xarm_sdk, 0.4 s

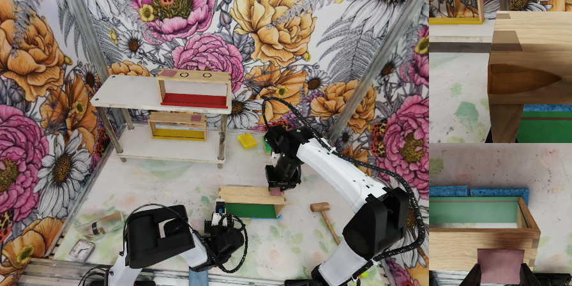R 273 -190 169, -1 0 -100, -3 -100 0, 38. L 261 4 51, 98 -2 -19, -2 -100 -1, 7. Camera -113 50 790, 69 -3 -72, -1 -100 4
right.set_servo_cartesian([272.6, -189.8, 168.9, -179.9, 0.4, -1.6])
right.set_gripper_position(340)
left.set_servo_cartesian([260.9, 3.9, 51.4, -175.8, -79.2, -5.5])
left.set_gripper_position(63)

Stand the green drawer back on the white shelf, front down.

right.set_servo_cartesian([267.9, -189.3, 153.3, -180.4, -0.5, -0.1])
right.set_gripper_position(239)
left.set_servo_cartesian([255.7, 13.4, 23.5, -147.0, -73.5, -35.1])
left.set_gripper_position(0)
